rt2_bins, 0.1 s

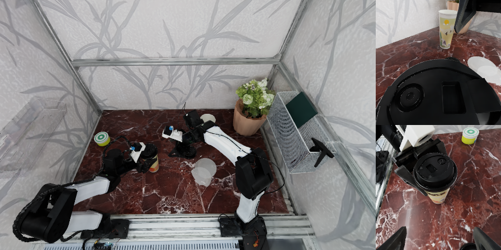R 312 11 195, -1 76 -64, 100 -4 -6, 86. L 305 126 136, 61 -73 -30, -77 -64 3, 79. Camera -124 -66 894, 63 0 -77, -2 -100 -1

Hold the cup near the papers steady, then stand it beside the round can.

0 128 128 127 127 129 128 22 128 128 128 128 128 128 45
